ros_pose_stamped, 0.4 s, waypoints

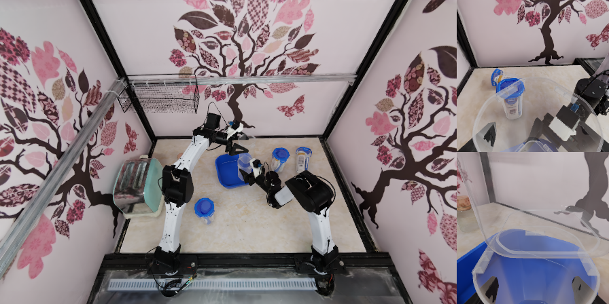R 434 -28 102, 79 61 -8, 62 -79 0, 70. L 446 -20 270, -12 -97 -23, -99 12 3, 78. Camera -124 50 910, 63 2 -77, 0 -100 -2
right_pose: {position: {x: 0.4335, y: -0.0281, z: 0.1019}, orientation: {x: -0.694, y: -0.237, z: -0.643, w: 0.222}}
right_gripper: {position: 0.0697}
left_pose: {position: {x: 0.4463, y: -0.0195, z: 0.2704}, orientation: {x: 0.528, y: -0.579, z: 0.403, w: 0.473}}
left_gripper: {position: 0.0785}

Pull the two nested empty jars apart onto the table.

right_gripper: {position: 0.0670}
left_pose: {position: {x: 0.4433, y: -0.0186, z: 0.2776}, orientation: {x: 0.523, y: -0.580, z: 0.407, w: 0.474}}
left_gripper: {position: 0.0761}
